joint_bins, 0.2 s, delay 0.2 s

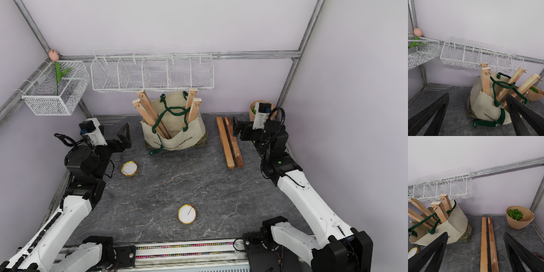R joints 11 56 47 2 1 11, 359 -243 335, 98 16 -14, 13 -97 -20, 95. L joints -8 55 35 24 1 -12, 357 246 333, 99 -16 6, -17 -96 20, 96. Camera -135 -24 855, 63 -7 -77, -10 -99 2

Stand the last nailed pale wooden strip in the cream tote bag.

done
